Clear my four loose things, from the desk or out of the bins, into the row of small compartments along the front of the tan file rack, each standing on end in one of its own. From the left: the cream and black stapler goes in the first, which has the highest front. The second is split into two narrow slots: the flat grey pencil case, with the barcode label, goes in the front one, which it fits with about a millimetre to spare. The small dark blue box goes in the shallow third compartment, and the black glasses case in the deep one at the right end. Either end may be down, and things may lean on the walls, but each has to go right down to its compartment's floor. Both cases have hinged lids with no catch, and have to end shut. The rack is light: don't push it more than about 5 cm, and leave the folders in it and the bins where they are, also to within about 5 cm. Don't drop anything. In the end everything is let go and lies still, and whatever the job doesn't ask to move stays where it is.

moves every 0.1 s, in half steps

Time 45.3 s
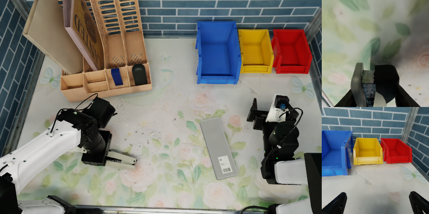C563 R584684350519519596598493482089 L447703310501600497515503599052

L463396566532534538490
L460396578532534538490
L460396588534534538490
L459398600536534538490
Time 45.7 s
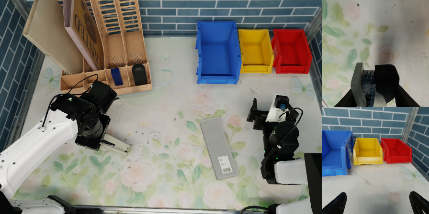C563 R584684350519519596598493482089 L443686324485598516534489594052

L458400610538534538490
L456400616538534540490
L452398623540534540490
L452396627544534540490
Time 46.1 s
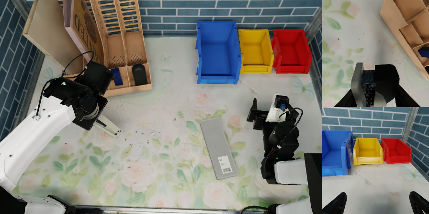C563 R584684350519519596598493482089 L440676337476592531550484585052

L450394629546534540490
L450392625550532540490
L450390625552532539490
L452390617554532539490
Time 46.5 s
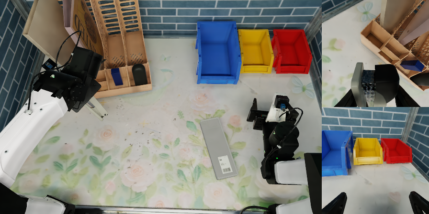C563 R584684350519519596598493482089 L433667352469582549567482572052

L454386612558532539490
L455388602560530537490
L457388590562530537490
L458384578564530537490
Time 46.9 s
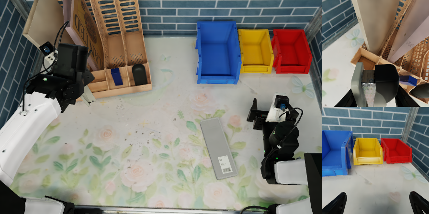C563 R584684350519519596598493482089 L426661366468566567583485554052

L462376572568530535490
L467378566570532533490
L473378561572534532490
L477388555572536534490
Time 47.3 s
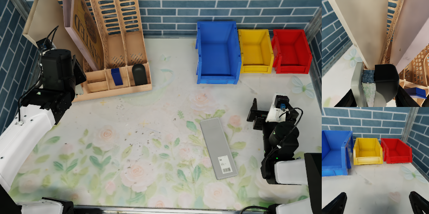C563 R584684350519519596598493482089 L420660372471551581592492538052

L480390549574536534490
L486398541570530529490
L494396532563524523490
L499394528559520515490
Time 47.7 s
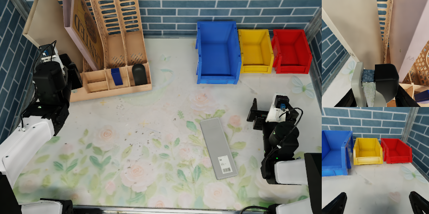C563 R584684350519519596598493482089 L418662375479538590597500523052

L497398524555516511490
L493410520549512510490
L493418518544510508490
L495424516542508508490
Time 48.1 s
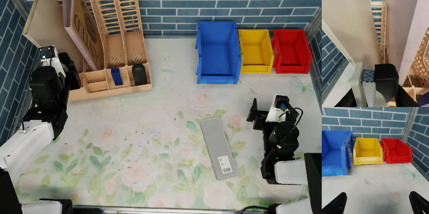C563 R584684350519519596598493482089 L417662376483531594598503517052

L495428516540508508490
L495426514540506506490
L495420514538504504490
L495420512536502502490
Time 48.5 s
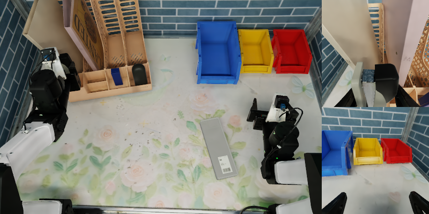C563 R584684350519519596598493482089 L417663377485528595599504514052

L495420510534500500490
L493420510534500500490
L493422510532500500490
L494424508532500500490
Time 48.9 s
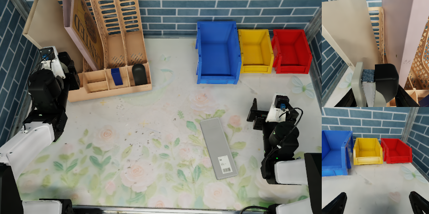C563 R584684350519519596598493482089 L417661377485525596599504514052

L496432508528500501490
L500440506524500501490
L500448504520500499490
L500458502516500499490
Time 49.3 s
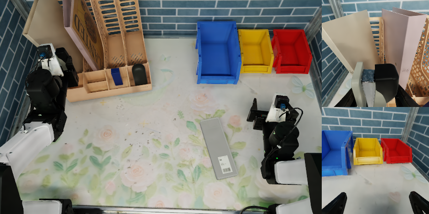C563 R584684350519519596598493482089 L417657378485518597599503514052

L500468500512500499490
L500476500508500500490
L500486500
L500496500
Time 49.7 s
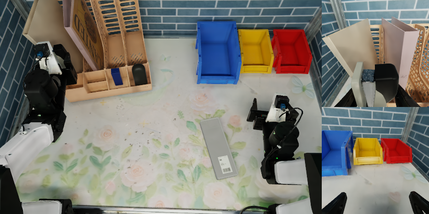C563 R584684350519519596598493482089 L417653378485513598599503515052

hold
hold
L502510502504500500490
L502520504510500499490
L502544504510500499490
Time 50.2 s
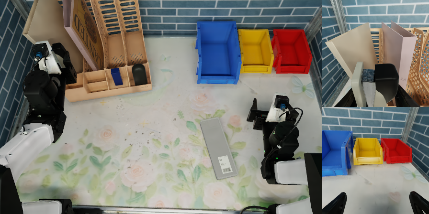C563 R584684350519519596598493482089 L417651378485508599599502515052

L504576506
L502604504
L500608502494500500490
L498598500
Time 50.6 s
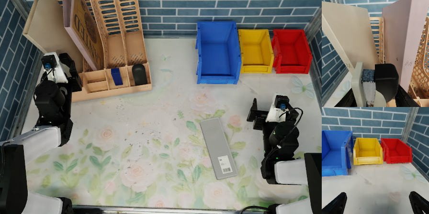C563 R584684350519519596598493482089 L417663379485510598599502515052

L496582498498500500490
L496564498
L496554496498500500490
L498550496
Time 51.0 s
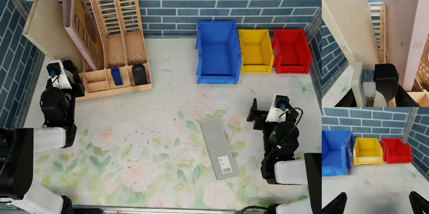C563 R584684350519519596598493482089 L416673379485510598599502515052

L498552494
L498552494
L500550492492500500490
L500548492492500500490
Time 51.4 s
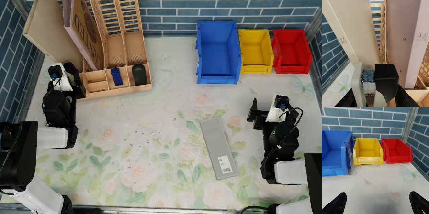C563 R584684350519519596598493482089 L416676379485509598599502515052

L500548492492500500490
L500554492490500501490
L499558490488500501490
L499554490488500501490
